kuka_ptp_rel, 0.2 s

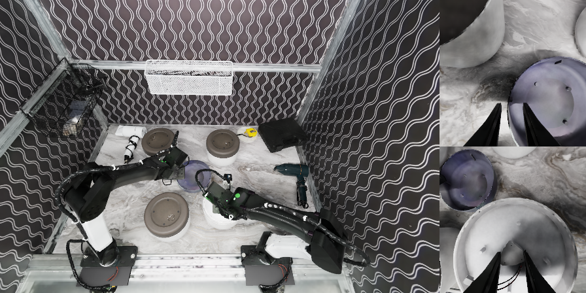R joints 57 65 43 -48 18 56, 174 -135 98, 43 10 -90, -1 -99 -11, 36. L joints -39 105 65 -25 -16 -35, 352 84 50, 49 -3 -87, 0 -100 3, 34. Camera -153 -94 885, 62 -3 -78, -1 -100 3

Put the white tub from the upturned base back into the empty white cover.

R: PTP_REL {A1 -0.05, A2 0.40, A3 0.11, A4 -0.05, A5 -0.04, A6 -0.77}
R: GRIP(22.2)
L: PTP_REL {A1 0.01, A2 0.55, A3 0.21, A4 -0.23, A5 0.00, A6 0.01}
L: GRIP(34.2)
